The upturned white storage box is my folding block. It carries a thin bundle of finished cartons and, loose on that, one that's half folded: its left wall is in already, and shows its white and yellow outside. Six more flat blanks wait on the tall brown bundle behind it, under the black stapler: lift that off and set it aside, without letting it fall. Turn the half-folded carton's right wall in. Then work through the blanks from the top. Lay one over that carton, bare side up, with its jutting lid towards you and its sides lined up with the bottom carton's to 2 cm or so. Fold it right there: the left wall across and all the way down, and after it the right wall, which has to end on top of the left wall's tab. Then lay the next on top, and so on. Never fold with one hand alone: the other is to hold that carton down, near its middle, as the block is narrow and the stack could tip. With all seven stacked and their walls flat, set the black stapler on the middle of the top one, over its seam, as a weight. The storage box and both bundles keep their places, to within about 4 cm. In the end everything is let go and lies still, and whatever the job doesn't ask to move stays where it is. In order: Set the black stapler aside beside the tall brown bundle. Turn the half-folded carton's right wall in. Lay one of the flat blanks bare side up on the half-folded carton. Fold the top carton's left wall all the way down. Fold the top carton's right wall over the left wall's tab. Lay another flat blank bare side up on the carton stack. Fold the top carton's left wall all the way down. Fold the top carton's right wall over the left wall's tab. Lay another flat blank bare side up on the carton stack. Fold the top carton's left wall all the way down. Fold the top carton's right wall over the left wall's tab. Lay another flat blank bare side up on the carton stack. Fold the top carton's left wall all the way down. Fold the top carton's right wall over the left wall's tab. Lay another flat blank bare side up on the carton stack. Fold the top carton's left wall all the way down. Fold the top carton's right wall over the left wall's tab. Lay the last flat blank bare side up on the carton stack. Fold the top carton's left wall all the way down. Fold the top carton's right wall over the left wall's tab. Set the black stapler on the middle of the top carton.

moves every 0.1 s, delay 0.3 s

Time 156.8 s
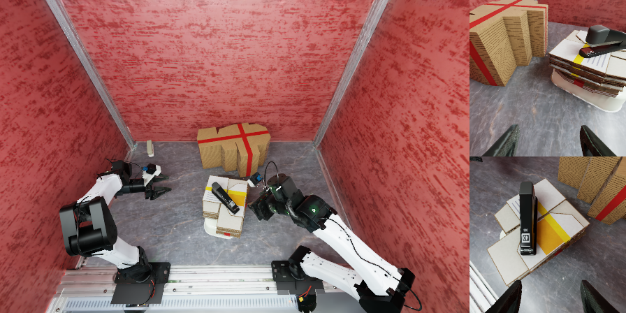C550 R519663340450572549570501571057 L430682367586538534537499407057

hold
hold
hold
hold
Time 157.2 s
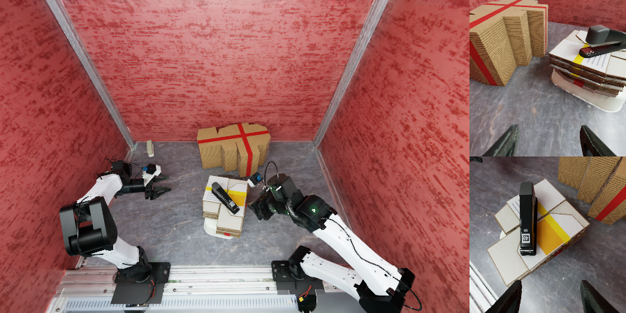C550 R519663340450572549570501571057 L430682367586538534537499407057

done
